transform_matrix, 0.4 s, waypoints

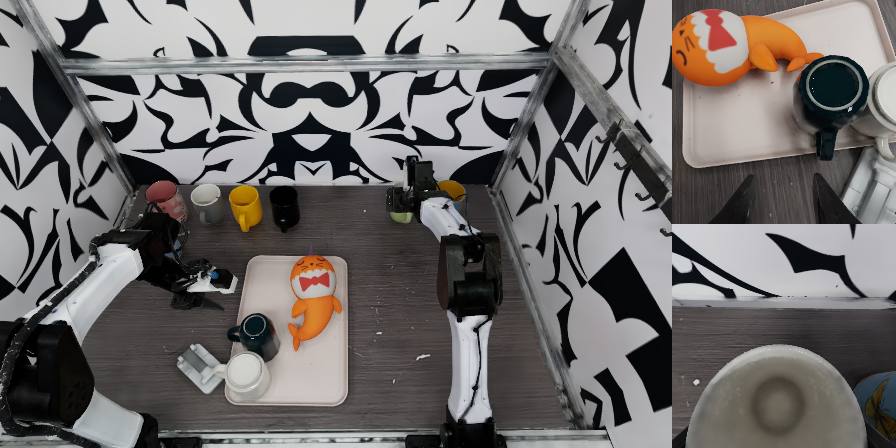R 620 -268 81, 70 3 -71, 4 -100 0, 83. L 281 180 141, 1 -60 -80, -98 17 -14, 44. Camera -118 -64 897, 62 -1 -78, -1 -100 0
right matrix: 0.711 0.041 0.702 0.620 0.028 -0.999 0.030 -0.268 0.703 -0.002 -0.712 0.081; gripper: 0.083
left matrix: -0.219 -0.976 0.012 0.281 -0.782 0.168 -0.600 0.180 0.583 -0.140 -0.800 0.141; gripper: 0.044

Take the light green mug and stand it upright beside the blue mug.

right matrix: 0.701 0.024 0.713 0.613 0.015 -1.000 0.018 -0.270 0.713 -0.002 -0.701 0.077; gripper: 0.065
left matrix: -0.184 -0.976 -0.117 0.250 -0.801 0.218 -0.558 0.186 0.570 -0.009 -0.822 0.122
